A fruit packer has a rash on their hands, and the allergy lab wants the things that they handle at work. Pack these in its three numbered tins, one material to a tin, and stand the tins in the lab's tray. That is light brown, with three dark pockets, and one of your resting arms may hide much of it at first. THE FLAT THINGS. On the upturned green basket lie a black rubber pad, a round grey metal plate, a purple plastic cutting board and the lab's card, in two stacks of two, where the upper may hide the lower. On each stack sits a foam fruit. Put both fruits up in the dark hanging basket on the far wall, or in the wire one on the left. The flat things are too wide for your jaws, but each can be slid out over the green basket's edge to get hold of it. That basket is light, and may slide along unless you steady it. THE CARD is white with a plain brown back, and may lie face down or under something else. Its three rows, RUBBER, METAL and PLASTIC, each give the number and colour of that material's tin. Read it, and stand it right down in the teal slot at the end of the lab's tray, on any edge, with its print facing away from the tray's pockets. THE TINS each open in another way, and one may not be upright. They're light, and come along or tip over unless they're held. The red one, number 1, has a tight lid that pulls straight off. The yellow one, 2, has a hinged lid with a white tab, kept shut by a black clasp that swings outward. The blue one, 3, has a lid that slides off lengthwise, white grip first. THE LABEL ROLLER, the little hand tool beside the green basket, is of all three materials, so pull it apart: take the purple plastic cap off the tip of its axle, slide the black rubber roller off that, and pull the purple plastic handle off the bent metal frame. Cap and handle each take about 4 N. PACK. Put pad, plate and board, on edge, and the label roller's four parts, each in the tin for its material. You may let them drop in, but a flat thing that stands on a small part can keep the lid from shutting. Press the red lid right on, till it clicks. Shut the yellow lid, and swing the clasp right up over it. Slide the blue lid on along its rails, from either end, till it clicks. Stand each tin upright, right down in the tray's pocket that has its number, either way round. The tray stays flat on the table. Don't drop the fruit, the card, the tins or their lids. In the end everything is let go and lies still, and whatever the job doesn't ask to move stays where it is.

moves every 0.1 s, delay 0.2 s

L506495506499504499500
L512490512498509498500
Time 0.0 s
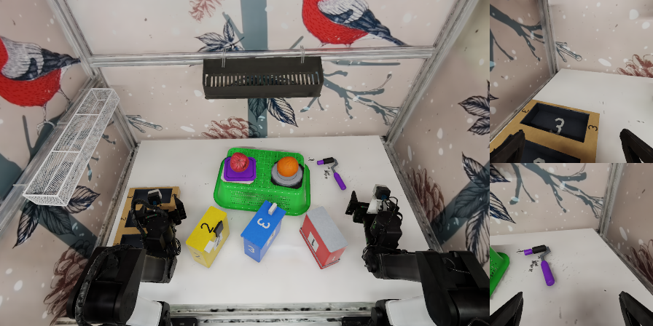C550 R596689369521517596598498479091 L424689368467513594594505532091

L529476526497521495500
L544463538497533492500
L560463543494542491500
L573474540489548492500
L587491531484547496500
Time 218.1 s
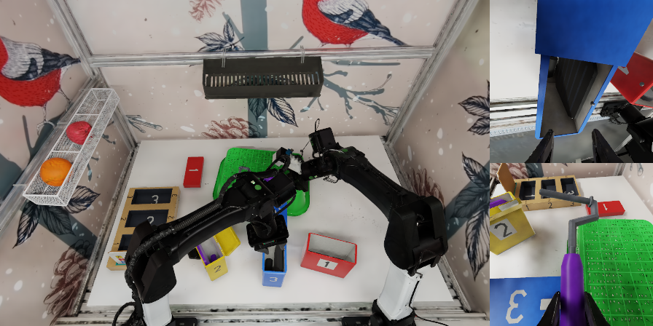C550 R519674374418557510513500599021 L515683321527595483596476516035

L498490500
L498483500
L498478500
L498475501
L497484500
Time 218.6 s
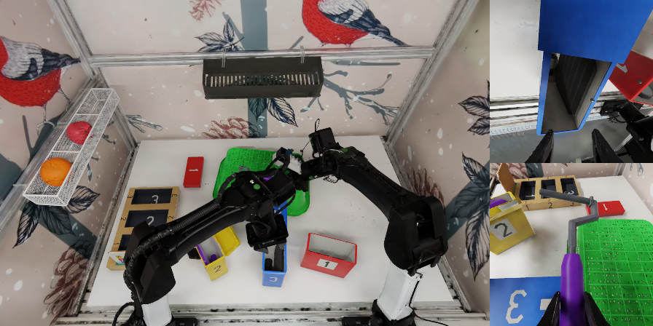C550 R519674374418557510513500599021 L515679321528595484595475516035

L496493499
L496498499
L498499500
L499499501
L500499502
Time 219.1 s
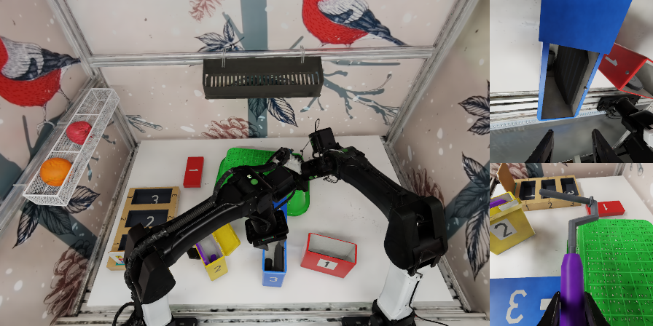C550 R519674374418557510513500599021 L515675321527595484596475516035

L500500502
L501502502
L501503501
L501504501
L501504501
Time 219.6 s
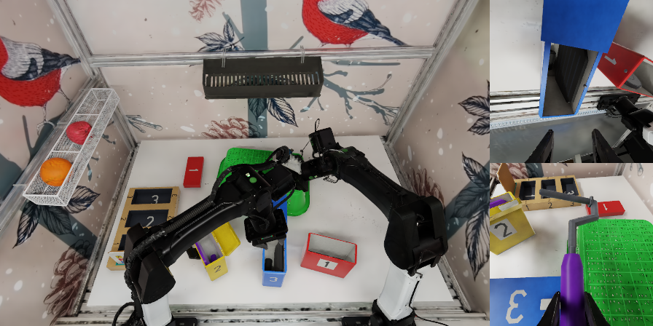C550 R519674374418557510513500599021 L514674321528595484596475516035

L500502500
hold
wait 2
L496493506502496494500
L491486511503492489500
L478476526507486478500
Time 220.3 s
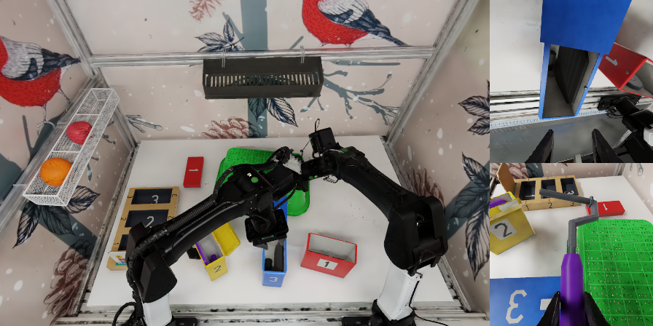C550 R519674374418557510513500599021 L514675322527595484596475516035

L470465537512482467500
L464461550516482459507
L465462558519484455507
L470468564521490454508
L473473565523494455505
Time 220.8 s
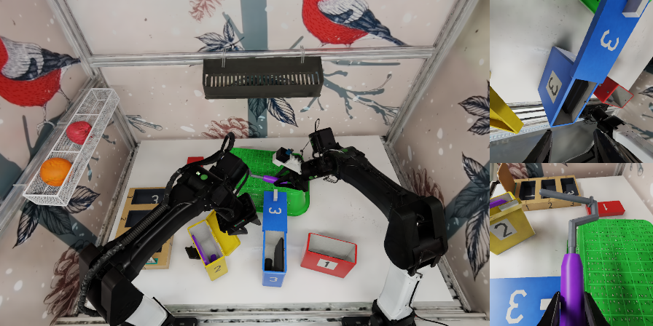C550 R519674374419557510513500599021 L496668338557582505575446538042

L477477566524500457508
L478476565526505458506
L488481560524511463500
L495489553521514469500
L509489533517515477500
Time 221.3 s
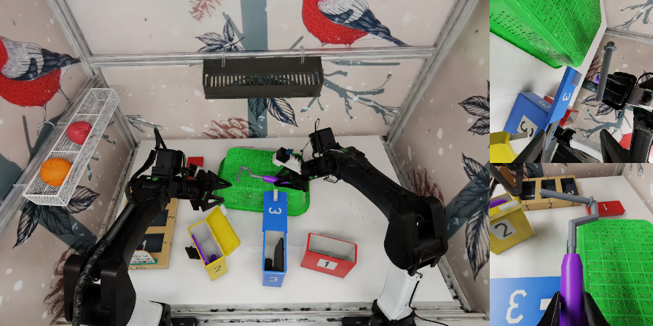C550 R519674374419557510513500599021 L480668366585545528535413536051

L517484520515514484500
L517476508514511489500
L512475504512508492500
L509479499509506494500
L508483498506505495500
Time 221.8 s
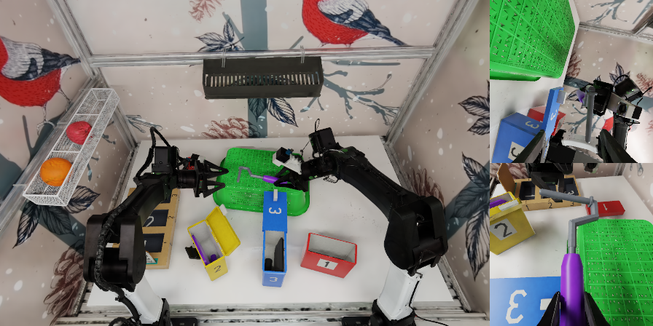C550 R519674374419557510513500599021 L481671376593528523522406525051

L507485498505505496500
L507486498505504496500
L506488499505504497500
L504493499503502498500
L502496499
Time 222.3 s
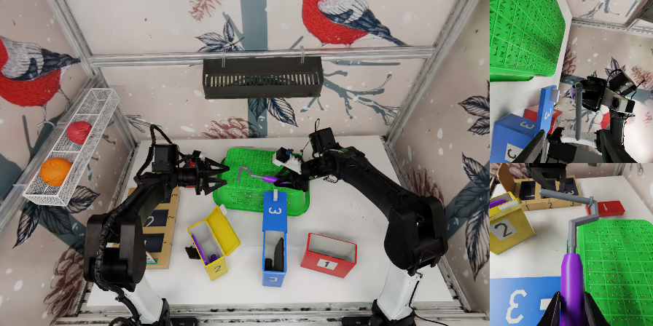C550 R519674374419557510513500599021 L482668376595524521520404521051

L500498500
hold
hold
hold
L506502501
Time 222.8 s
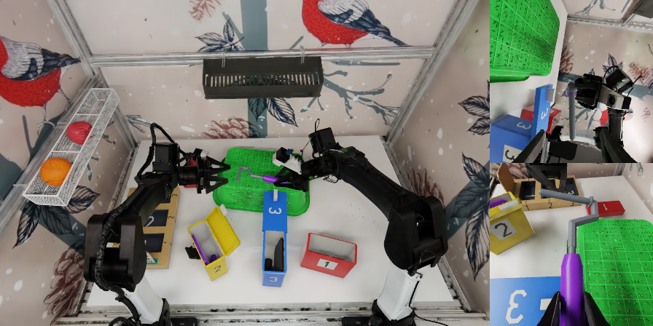C550 R519674374419557510513500599021 L483667376595522520519403518051

L513503503
L519505504
L521509507
L518513509498498501500
L516517511497497501500
L509517510496496501500
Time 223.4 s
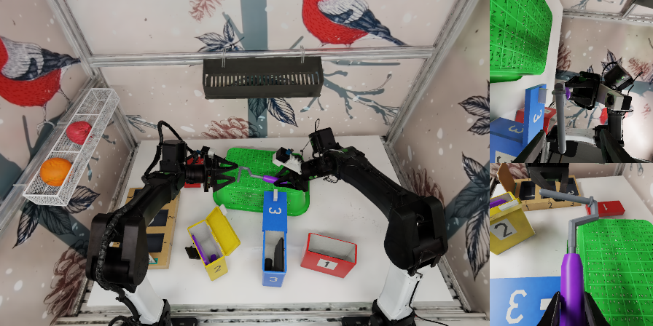C550 R519674374419557510513500599021 L490665376596520517518403515051

L503514508497496502500
L499512506498496502500
L498512505498496502500
L498512504498497502500
L498513503498497502500
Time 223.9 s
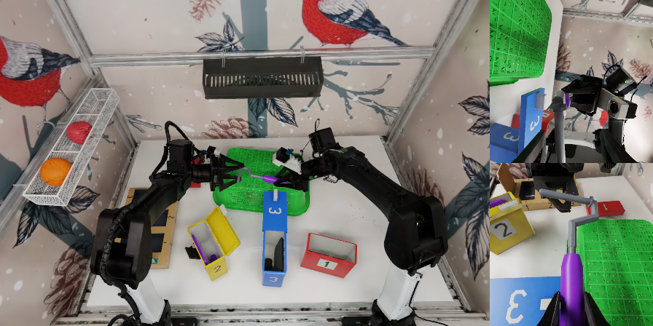C550 R519674374419557510513500599021 L493666377596520518517403517051

L498512502497498502500
L498510502498498501500
L499506501
L499503500
hold
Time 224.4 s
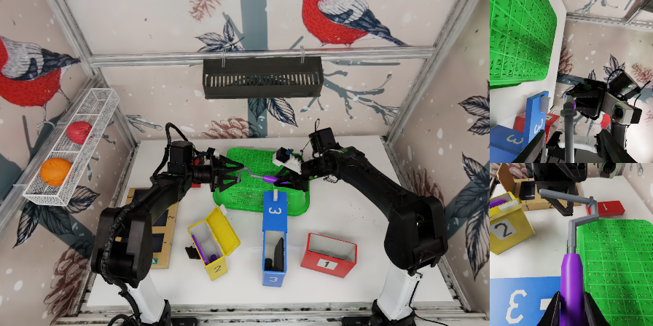C550 R519674374419557510513500599021 L493669378595522520519404519051

hold
hold
L500499500500501500460
L500499500500501500460
L500499500500501500468
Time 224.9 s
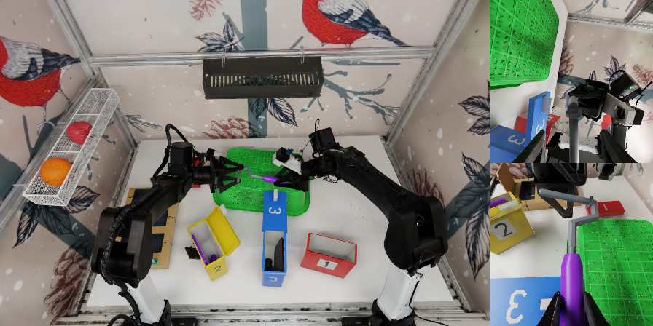C550 R519674374419557510513500599021 L493669378595522520519404519033

L501498499500501500488
L501498499500501500493
L501498500500501500494
L500498500500501500494
L500498500
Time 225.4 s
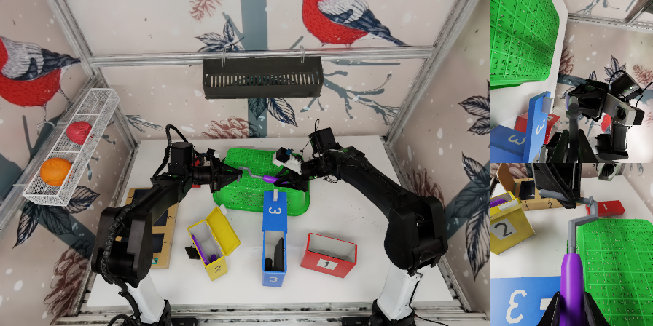C550 R519674374419557510513500599021 L493670378595522520519404519007

hold
hold
hold
hold
hold
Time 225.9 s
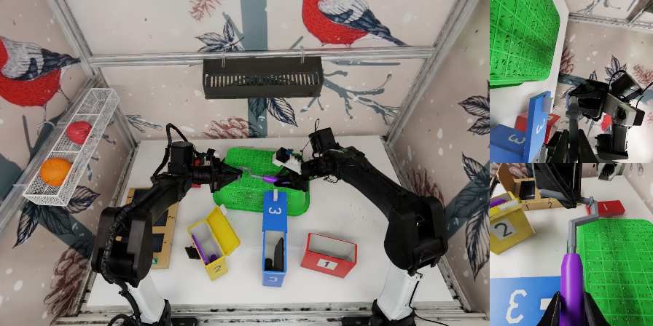C550 R519674374419557510513500599021 L493669378595523520519404520007

L496498500
L492497501
L486496501
L479495502
R502501501 L473494503
R503502500 L470494504
R506503500 L473495505
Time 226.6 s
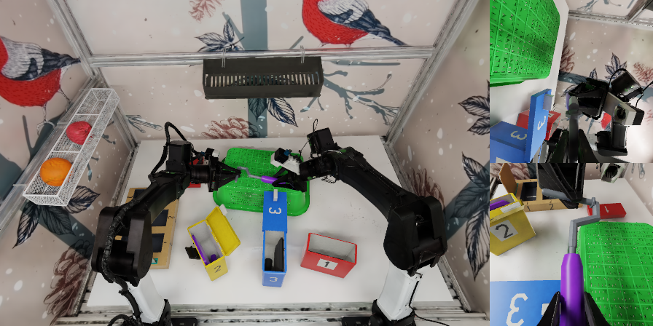C550 R517674373418556510511499599021 L490669378596523517520404519007

R509504501498502498490 L477497505501497499494
R511505502498502498490 L479499505500496499494
R512505502497502497490 L480499506500496499494
R512505502497502497490 L480499506500495499494
R512505502498502497490 L480499506500495500494
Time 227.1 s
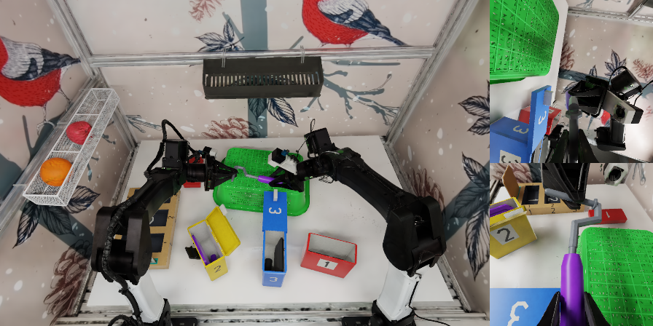C550 R515673373417555509510498600021 L489668377596523515520404519007

R512505502498502497490 L480499506500495500494
R512505502498502497490 L480499506500495500494
R512505503498502497490 L480499506500495500494
R512505503498502497490 L480499506500495500494
R512505503498502498490 L480499507501495500494
R512505503498502498490 L480499507501495500493
R512505503498502497490 L480499507501495500494
R512505503498502497490 L500500500500500500493
R512505503498502497490
R512505504498503497490
R511504504499502498490 L497498501
R509503505 L495497502
R508502505 L495497502
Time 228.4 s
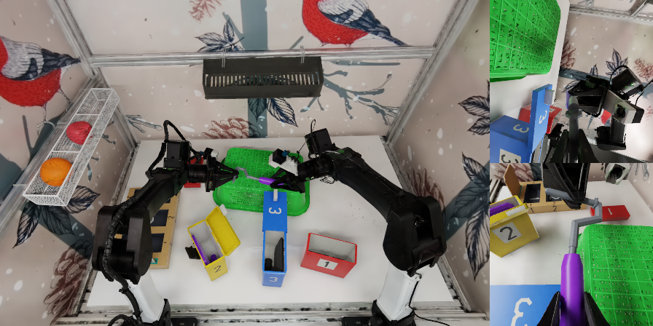C550 R516674372417556508510501600021 L490669377596523514520404520007

R507502505 L494497502
R507502506 L494497502
R507502506 L495497502502497501493
R507502506 L496496502502495502493
R507502506 L497496501503493503493
R506502505 L496496500503492503493
R504502504 L495495499502490504494
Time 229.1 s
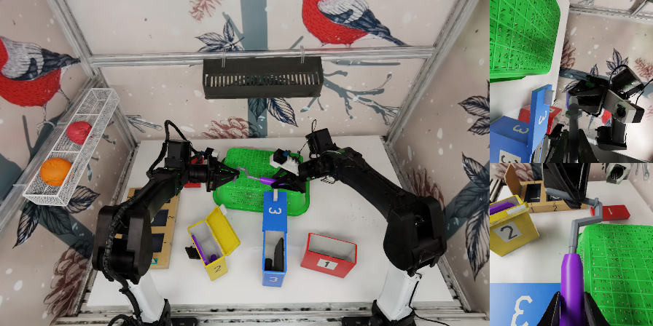C550 R517674373418556508510500600021 L491668377596524514521404519007

R502501504 L494494500502490504493
R502501504 L495495501502489504493
R501501503 L495495501502489504493
R495499500 L498495499502491504493
R486496494501497502490 L501495499503492504493
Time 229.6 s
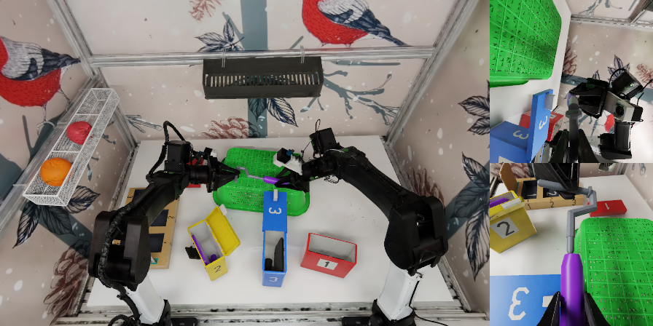C550 R522675375420559512515501599021 L490668377594527522523404518007

R486496493500496502490 L501497499502493503493
R488496495500497502490 L501499498501495502493
R492496497500498502490 L499498498501496501493
R496497500 L498497498501497501493
R498498500 L496497498501497501493
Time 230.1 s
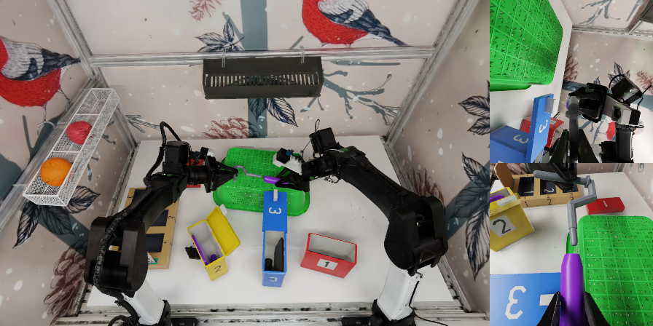C550 R520675374420559511513500599021 L489667378592529527524405519007

R498498500 L495496497501497501493
L494495497
L492495497
L491495496
L492493496
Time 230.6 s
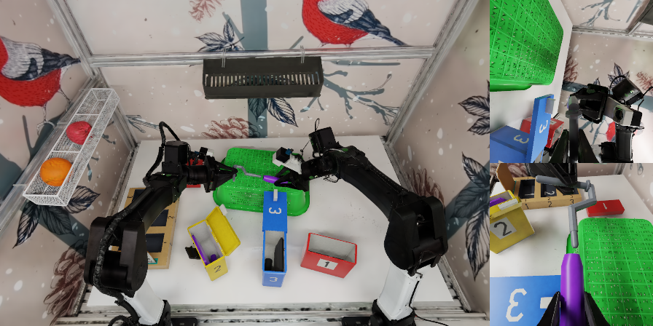C550 R519674374419558511513500599021 L488667378592529528524405519007

L492492495
R500502500 L492490495
R500502500 L492489496503500501493
R500502500 L492487496504500501493
R500502500 L495487497504501500493
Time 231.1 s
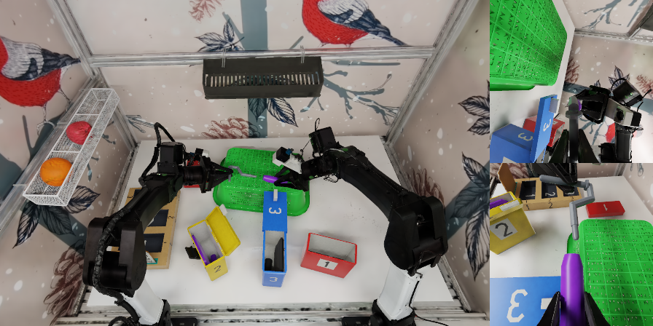C550 R519674374419557510512500599021 L484668378591530529524405521007

L498488496504501500493
L500488496503500500493
L501489496
L501489497503500500493
L501489497503500500493
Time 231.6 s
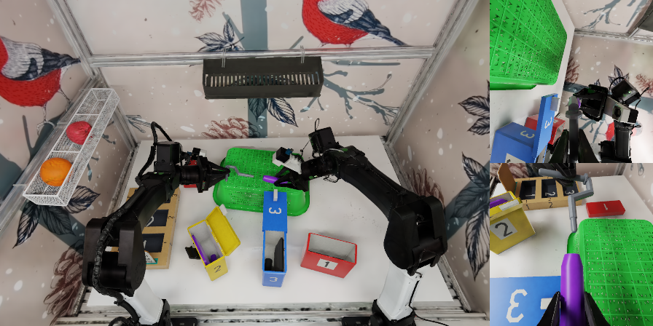C550 R519674374419557510512500599021 L483668378591530529525405520007

L501491497
L501494498
L501497499
hold
hold
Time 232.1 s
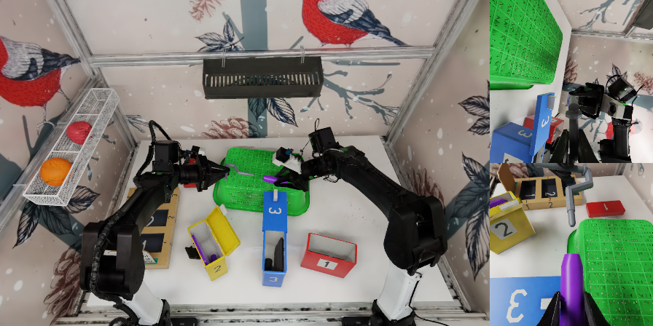C550 R519674374419557510512500599021 L483665377591529529524405518007

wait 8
R508496504500502500490 L502493495504503502493
R516492509500504500490 L504484490508506503493
R532482518500509500490 L522478476519515505493
R546472526500513500490 L539474463529523507493
R551468528501514500490 L559479451537531508493
R549470524500513500490 L565484448541534509493
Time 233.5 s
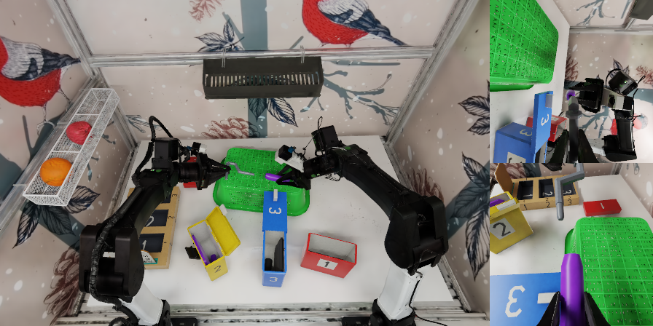C550 R523672377419557513516500599021 L486661375592529526529404507007

R536478514498509500490 L566492450542534509493
R527485508497507500490 L565497454543532509493
R516493503497504500490 L564502457544531510493
R509499499497502500490 L565508461543530510493
R506501499497501500490 L565517464542530511493
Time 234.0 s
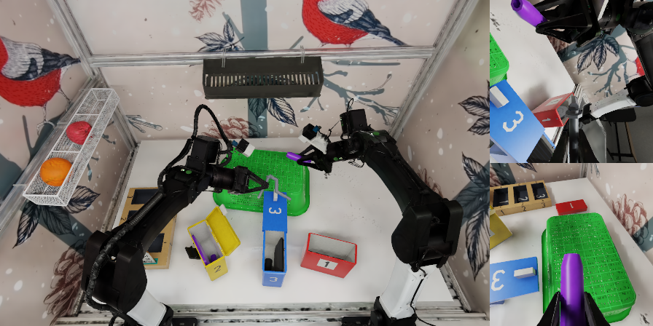C550 R539662386422556527531497595021 L516652351595532495523423441007

R505500499 L565524465542529512493
R505500500 L563529466542529513493
R505498500 L562531467543529513493
R504498501 L552537473539526513493
R503498501 L542543478535523513493
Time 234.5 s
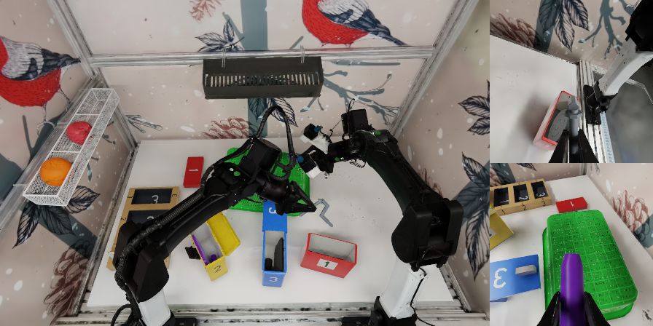C550 R539662386422557526531500595021 L543652335587545479498462408007

L524547489525516512493
L512545497518511510493
L502535504511505507493
L500524505506503505493
L500520503503502504493
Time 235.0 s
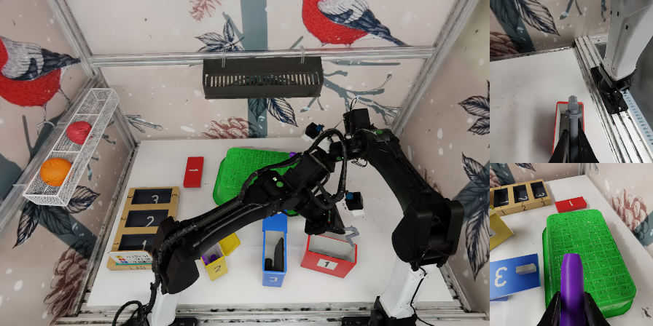C550 R540662386422557526532500595021 L558662325576561478474498404007

L500519502501501504494
L500519502500500504493
L500518502499500504493
L500518502498500504493
L500516501498500503493
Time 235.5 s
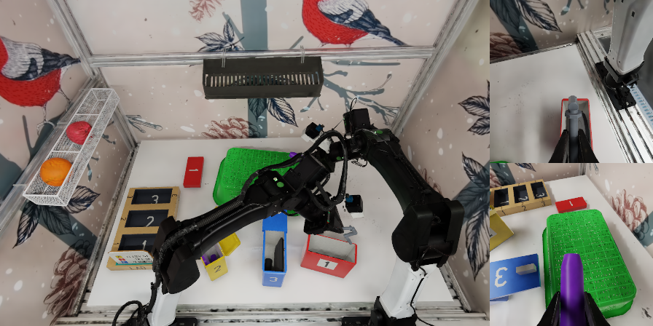C550 R540662386422557526532500595021 L558662326575562479473501404007

L499511499
L499503499
L500497500
L501496500
L501496500
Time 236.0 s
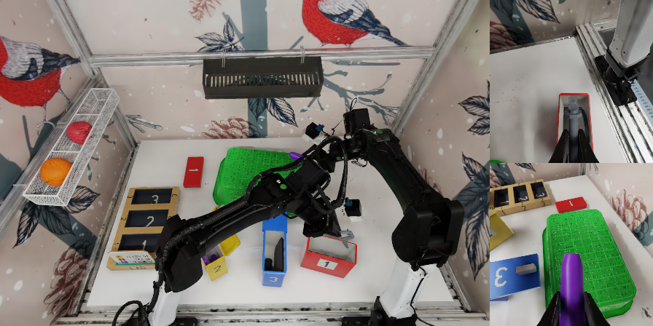C550 R540662386422557526532500595021 L557668326573565478472498404007

L501496500
L501496500
L501496500
L500496500
L500496500
L500497500
L500502499
L500508499
L499515499
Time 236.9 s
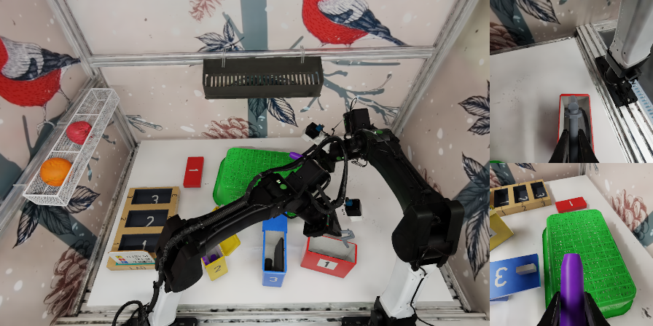C550 R540662386422557526532500595021 L558668326573565478472499404007

L498517499
L499514500
L500511500501501497493
L501508500502501496493
L501508499502501496493
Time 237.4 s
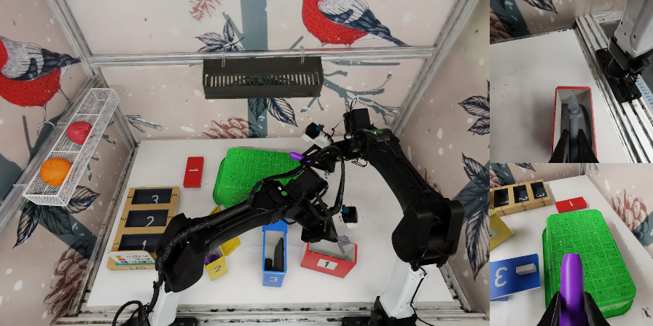C550 R540662386422557526532500595021 L557678326571566477472497404007

L501507499502501496493
L501505499502501496493
L501498500502501496493
L501494499502501496493
L501491499501501496514
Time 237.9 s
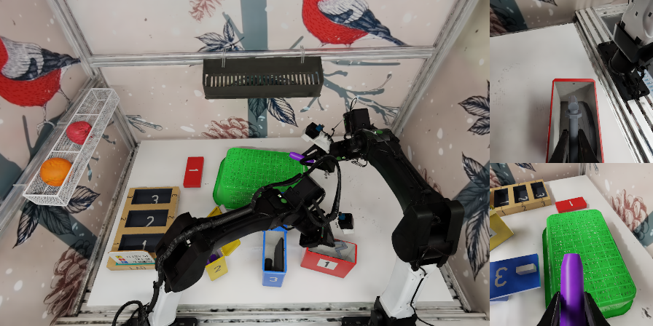C550 R540662386422557526532500595021 L557684326572566477472497404007

L499491499501501497513
L499491498501501498510
L498491498
L498492497
L498494498
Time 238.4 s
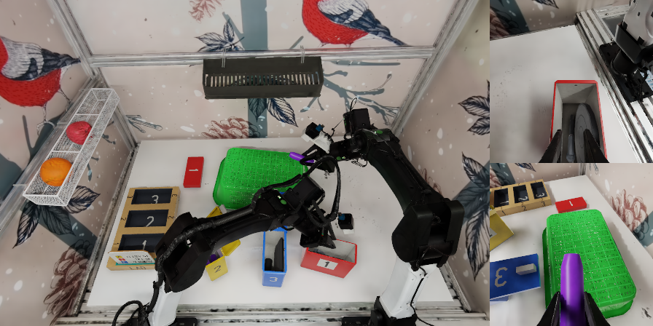C550 R540662386422557526532500595021 L558684326573564478472499404019

L498498498
L499502499
L497497500
L495490501
L493484501
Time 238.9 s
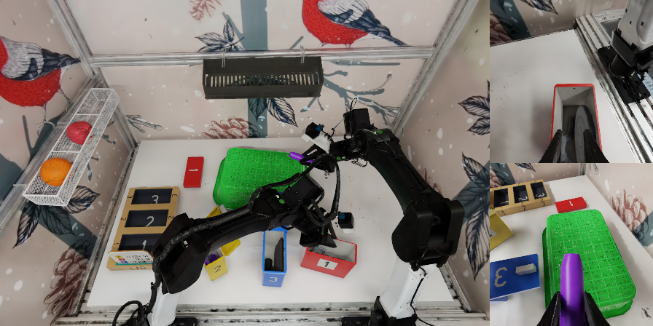C550 R540662386422557526532500595021 L557681325574563478471500404019

L493478503
L496478505
L499482504
L500490503
L500493503
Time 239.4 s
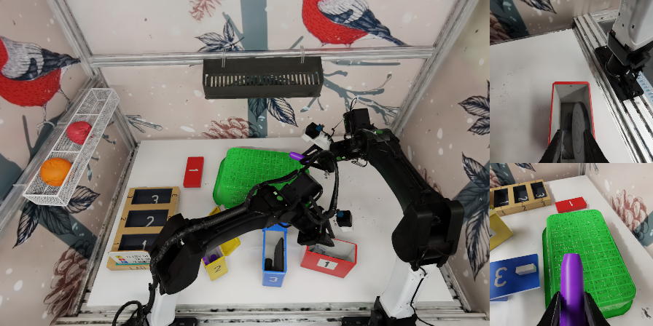C550 R540662386422557526532500595021 L555678325573564477471499404019

L501493503
L501493503
L502494503
L501496503
L500499502
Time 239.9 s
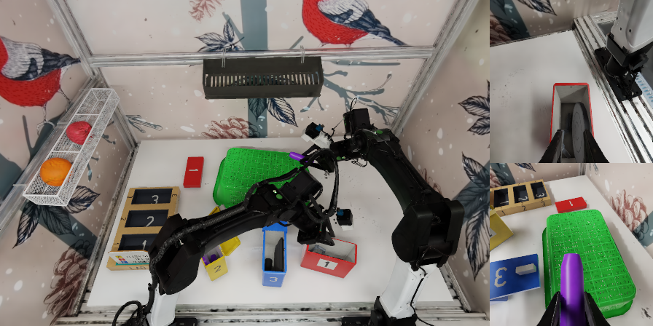C550 R540662386422557526532500595021 L555676325574564477471499404019

hold
hold
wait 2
L493497504498499499500
L485494509498497497500
L464494518497494496500
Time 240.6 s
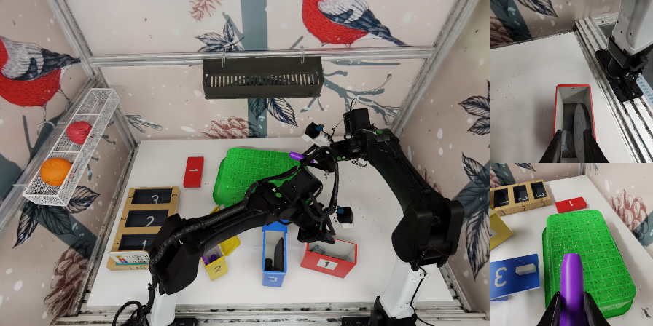C550 R540662386422557526532500595021 L555676326574563478471500404019

L447494524496492495500
L436493529496490494500
L434493531497489494500
R491501494499503499490 L432494528498489495500
R481502489497506498490 L432494525498489496500
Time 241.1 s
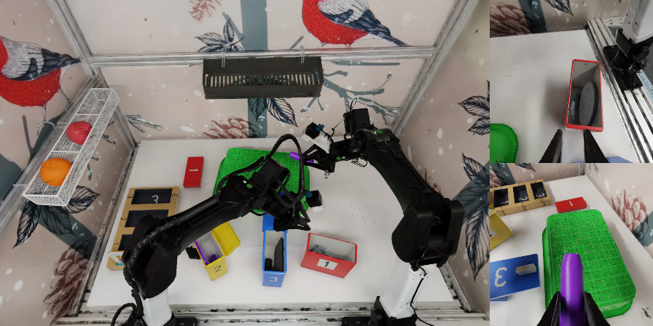C550 R540662386422557526532500595021 L537673337579560485484496401019

R463504475494511496490 L431495523497488498500
R447500463493515495490 L429496521496488500500
R438491455495520495490 L428499518495486501500
R439485457497525495490 L428502516495485502500
R443487460499529496490 L427506514495483504500
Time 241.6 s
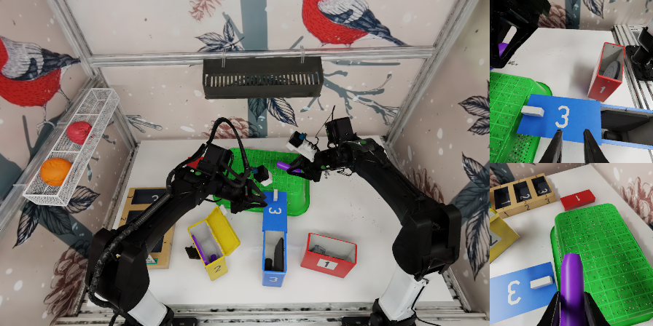C550 R523666375427563525538507592021 L504667354583556505509496400019

R447491463499532496490 L428508515495481505500
R450496463501533498490 L429517515496478505500
R453497464503535499490 L430524516497476506500
R454499465506535501490 L439530515497476507500
R454502466508535503490 L447530519500476507500
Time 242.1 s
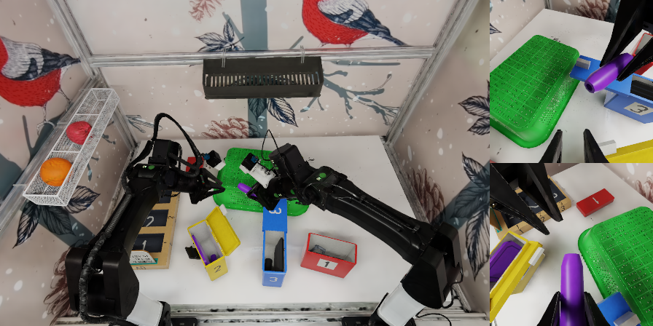C550 R494664352439569539557505582021 L473667364575559529539495408019

R454511470509534505490 L462526517500480506500
R453514472511533507490 L470522515500483504500
R463517479513530509490 L482513511500489503500
R470517486514526511490 L490510507500493502500
R485512498512521511490 L495507503500496502500
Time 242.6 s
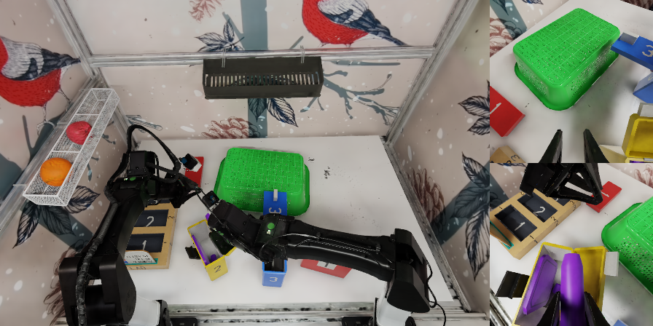C550 R471673332452567557576500565021 L458674369563563545559499419019

R494510505510517510490 L497508501499496501500
R502504509508513507490 L498509499498497501500
R504501508506510505490 L498509499498497501500
R504499504505507503490 L498507500
R505500503504506501490 L499504500
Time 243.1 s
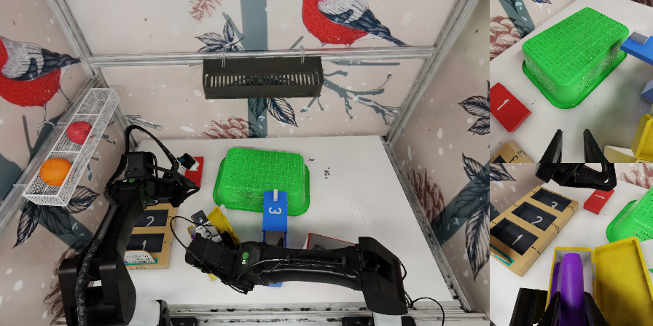C550 R465678330456558568584502554021 L457675370562563547561500421019

R506501502504505500490
R506502501504505500490
R505503500503504500490
R504501500502503500490
R502498501
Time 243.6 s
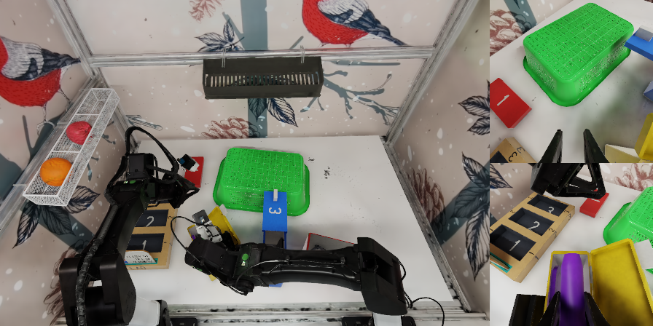C550 R466679331458556571586501551021 L456676370560564548562499422019

R501498501
hold
hold
hold
hold
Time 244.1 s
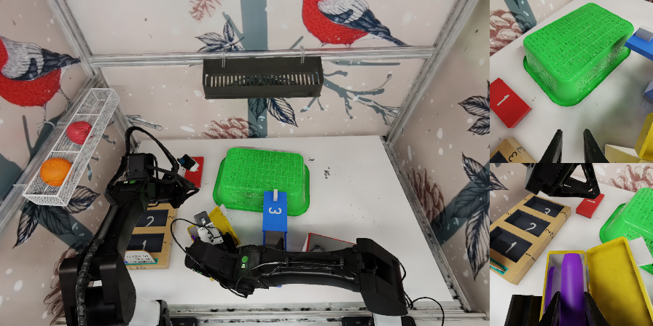C550 R467678331459555573587501549021 L456676370560564548562500422019

R499504499
R500508499
R500512499
R500515499
R498510500
R497506500
R498503500500499500514
R499503500500499500513
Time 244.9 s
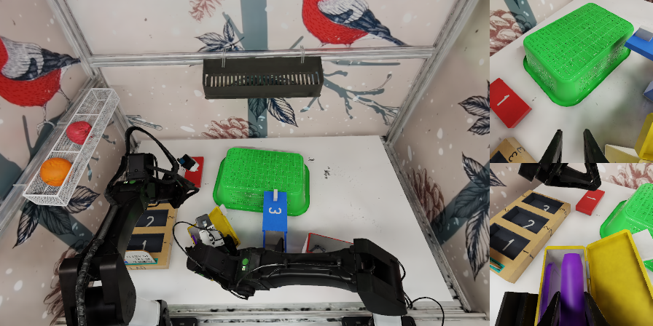C550 R467682331459555573587501549021 L456676370560564548562500422019

R499503500500499499511
R500504499
R500503499
R500503499
R500503499
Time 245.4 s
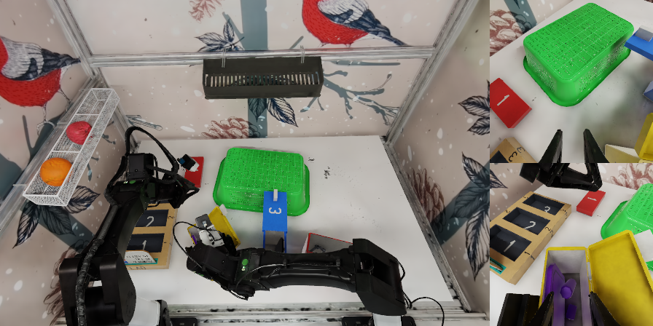C550 R467682331459555573587501549032 L456676370560564548562500422019

R500502500
R501495497
R503488495
R503482494
R503476494
